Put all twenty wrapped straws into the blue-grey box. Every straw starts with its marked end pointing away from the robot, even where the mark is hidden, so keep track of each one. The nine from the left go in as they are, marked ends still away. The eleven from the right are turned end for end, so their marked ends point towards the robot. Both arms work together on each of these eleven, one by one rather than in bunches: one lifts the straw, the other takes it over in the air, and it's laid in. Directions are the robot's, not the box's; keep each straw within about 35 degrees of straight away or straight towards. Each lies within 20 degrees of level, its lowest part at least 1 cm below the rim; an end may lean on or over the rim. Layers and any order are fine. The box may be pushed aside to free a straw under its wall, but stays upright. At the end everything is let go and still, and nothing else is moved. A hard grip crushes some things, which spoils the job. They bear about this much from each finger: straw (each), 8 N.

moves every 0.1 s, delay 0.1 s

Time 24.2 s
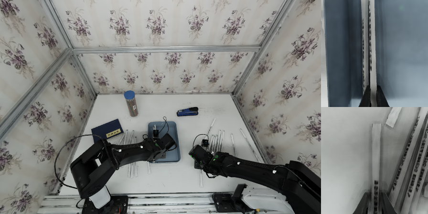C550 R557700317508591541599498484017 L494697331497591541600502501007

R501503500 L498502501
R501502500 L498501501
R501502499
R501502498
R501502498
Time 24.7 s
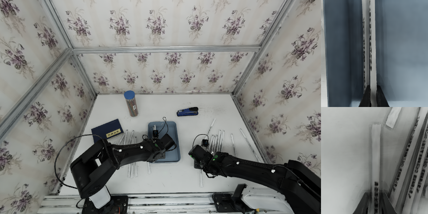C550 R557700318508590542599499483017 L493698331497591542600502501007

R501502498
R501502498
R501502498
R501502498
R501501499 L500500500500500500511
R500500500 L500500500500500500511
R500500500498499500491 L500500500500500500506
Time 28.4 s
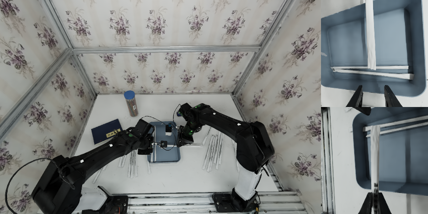C550 R524678331457586472506534594007 L490681333539588527493532405031

L511493500501501495500
L510494499500501495500
L509494500500501495500
L509494499500501495500
L508495499500501496500
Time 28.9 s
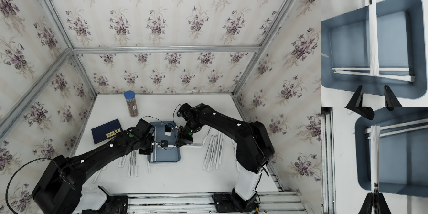C550 R523678330456585471505534594007 L491680334540587528494533406031

L506496499500501497500
L503497499
L501497500
L500498500
L500498501
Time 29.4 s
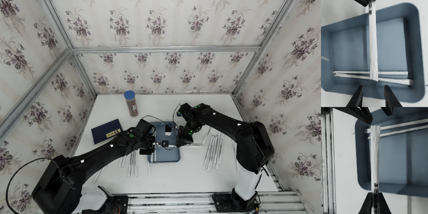C550 R523678330456585471505534594007 L493680333543586527494532406031

L499498501
L499498501
L499498501
L500498501
L500498500
hold
L500498501
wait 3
R496500501
R492500501
R483500500
R477502500
R474504499
R475504500
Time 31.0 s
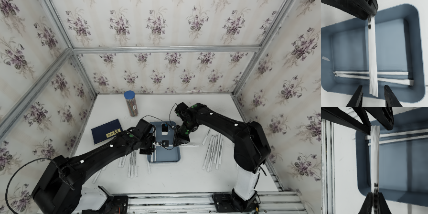C550 R517677331456585472503533594007 L493679333544586527494533406031

R484504500
R492503501
R498503501
R500502501
R500503501
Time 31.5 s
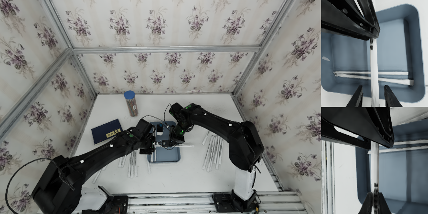C550 R512677331456585472504533594007 L493679333544586527494533406031

R500503500
R500503500
hold
hold
hold
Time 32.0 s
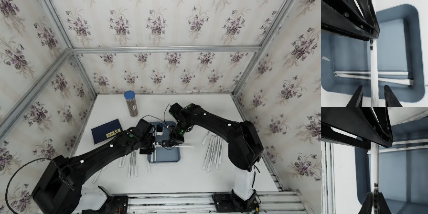C550 R512678331456585471505534594007 L493679333544586527494532406031

hold
L499500500500500500477
L499500500500500500477
L500500500500500500490
hold
hold
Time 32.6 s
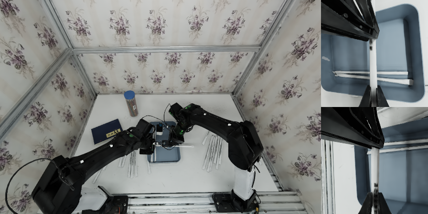C550 R512678331456585472505534594007 L493679333543586527494532406006

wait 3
R500500499500500500510
R500500499500500500510
R500500500500500500506
hold
hold
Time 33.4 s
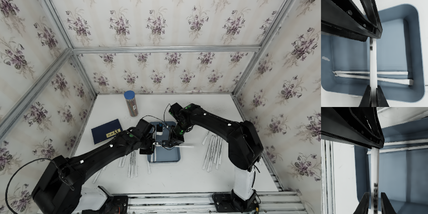C550 R512678331456585472505534594016 L493679333543586527494532406006

hold
R506497500
R512494502
R522489502500501500500
R531484503500503500500
R536483500503512500500 L500500499499498500500
R535482497505520500500 L500500499499495500500
R535484494509534499500 L501500497496483500500
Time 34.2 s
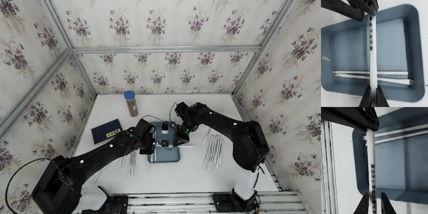C550 R520677331455585473512536593016 L493679333543586527495532406007

R534488500512545498500 L502500496494471500500
R537497503513554496500 L503501494491457498500
R537502510514559495500 L501502495489446497500
R538510515513563494500 L498504496489439495500
R539515516513565493500 L496508497489435494500
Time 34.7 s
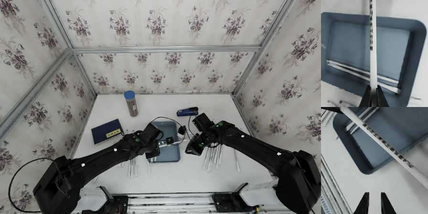C550 R536677322456590504560526576016 L497678330534588534529525408007

R539518514512565492500 L494515496488433493500
R542518512512566491500 L493519495488432493500
R545516512511567490500 L492518494491432492500
R547516511511568490500 L492516494493433491500
R546516509510564490500 L491514494496441493500
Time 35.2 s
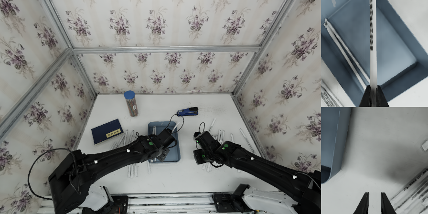C550 R550688319486594531598509517016 L500681326515590540586508450007

R545518506509559490500 L490514496498449495500
R538515504507546492500 L488512497499464498500
R530510504507535493500 L487510499500476501500
R520502505507522495500 L488508500500486503500
R514498505507514496500 L489508500500491505500
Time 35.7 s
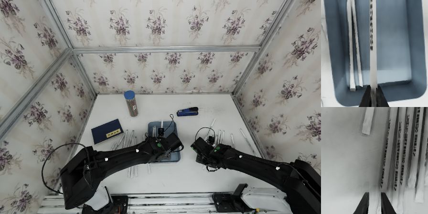C550 R562696319515593532592499461016 L501683324504591541600497495007

R510496506507508497500 L490508500500495506500
R509495506506505497500 L490508500500496506500
R508496505505503497500 L492507499500498505500
R508496505505503496500 L494504499500499504500
R507496504504502497500 L497502499
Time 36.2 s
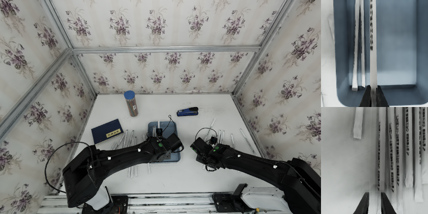C550 R563696319518593533589500454016 L499684325500591542600500501007

R505496503504501498500 L498502500
R503497502
R501498501
R499499501
hold
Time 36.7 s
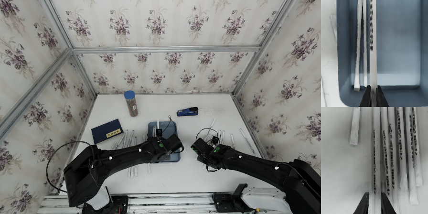C550 R565695320521591536588499452016 L498685324497591542600502502007

hold
R500503499 L498512500
R502507498499498500500 L496525500498500499500
R502511498 L493533499497500499500
R501513499 L491535498496501500500
R500511501 L495525499496501498500
R499510501 L500515499498501497500
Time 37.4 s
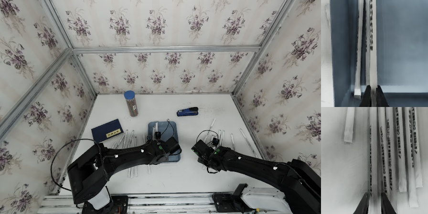C550 R566697319522591536588498452016 L496692324495591540600504502007

R499508501 L502509499498501497500
R499507501 L501507497
R500506501 L499507496
R500505500 L498507496
R500504500 L498507496
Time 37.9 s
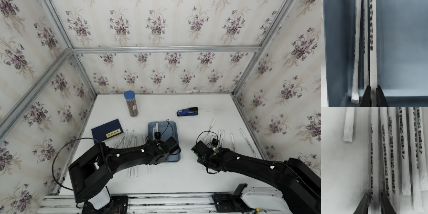C550 R566699319521590537588499452016 L497694325497592540600502502007

R501504499 L498506497
R501504499 L499504498
R500504499 L499502499
R500503499
hold
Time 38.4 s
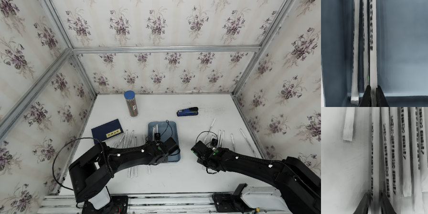C550 R566700319521590537588498453016 L496695324498592538600502501007

hold
R500502499
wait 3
R500502499
R500502499
R500502499
R500501499 L500500500501500500511
R499500500 L500500500501500500511
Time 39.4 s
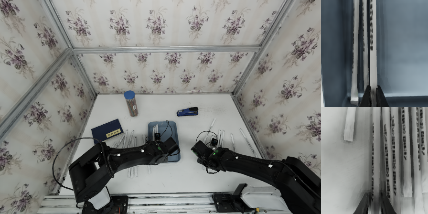C550 R566700320521590537589498454016 L496696324498592538600502501007

R499500500499500501492 L500500500501500500506
R499500499499500501492 L501498501
R500500499 L501498501
L501498501
L501498501
